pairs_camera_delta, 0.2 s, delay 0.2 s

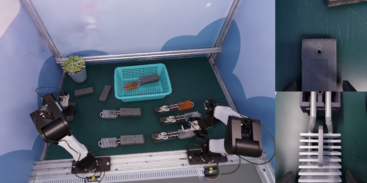R 298 233 939, -49 56 67, -17 -81 56, 74. L -434 124 1046, -1 11 99, 100 -8 2, 65. Camera 936, -3 -57 -82

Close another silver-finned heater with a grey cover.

R: position x=+0 y=+1 z=+0 grip=-38 | L: position x=+2 y=+0 z=-3 grip=-35
